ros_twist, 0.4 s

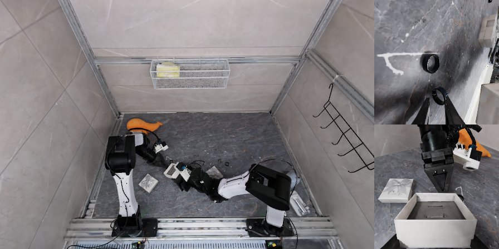R 229 116 84, 52 74 -43, 82 -57 1, 68. L 307 198 24, -24 -72 -65, -36 -56 75, 20. Camera -122 67 901, 64 0 -76, 0 -100 0

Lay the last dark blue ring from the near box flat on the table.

right_twist: {linear: {x: 0.000, y: 0.000, z: 0.000}, angular: {x: 0.00, y: 0.00, z: 0.00}}
right_gripper: {position: 0.066}
left_twist: {linear: {x: 0.025, y: 0.069, z: 0.064}, angular: {x: 0.27, y: -0.15, z: -0.03}}
left_gripper: {position: 0.027}
